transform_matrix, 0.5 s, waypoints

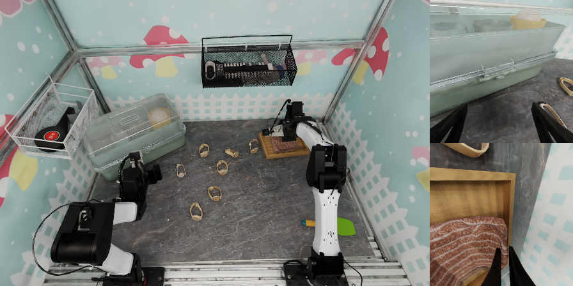R 606 -301 51, 55 5 -83, 83 8 56, 9. L 395 316 101, 94 11 -33, 14 -99 5, 90. Camera -124 22 872, 63 0 -77, -1 -100 -1
right matrix: -0.093 0.827 0.554 0.606 0.996 0.078 0.050 -0.301 -0.002 0.556 -0.831 0.051; gripper: 0.009
left matrix: 0.316 0.136 0.939 0.395 0.096 -0.989 0.111 0.316 0.944 0.055 -0.326 0.101; gripper: 0.090

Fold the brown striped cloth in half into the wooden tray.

right matrix: -0.102 0.802 0.589 0.614 0.995 0.082 0.059 -0.301 -0.001 0.592 -0.806 0.062; gripper: 0.000
left matrix: 0.316 0.136 0.939 0.395 0.096 -0.989 0.112 0.316 0.944 0.055 -0.326 0.101
